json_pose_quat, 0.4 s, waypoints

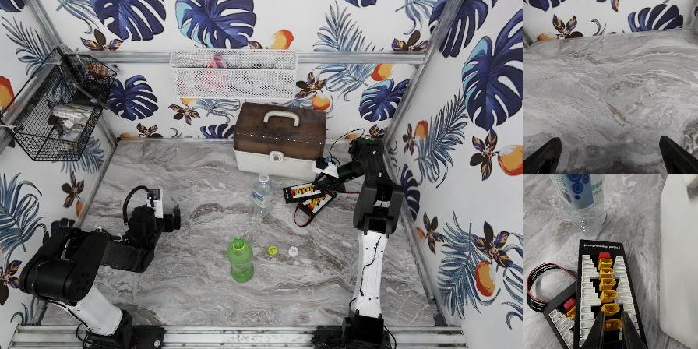R 477 -251 71, 0 78 -62, 100 2 3, 17. L 389 270 61, 91 3 -40, 0 -100 -8, 92. Camera -122 -60 885, 62 0 -78, 0 -100 0
{"right": {"position": [0.477, -0.251, 0.071], "rotation": [0.303, -0.625, -0.647, -0.313], "gripper": 0.017}, "left": {"position": [0.389, 0.270, 0.061], "rotation": [0.031, -0.837, 0.023, -0.545], "gripper": 0.092}}

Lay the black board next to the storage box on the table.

{"right": {"position": [0.470, -0.252, 0.096], "rotation": [0.314, -0.620, -0.634, -0.338], "gripper": 0.000}}
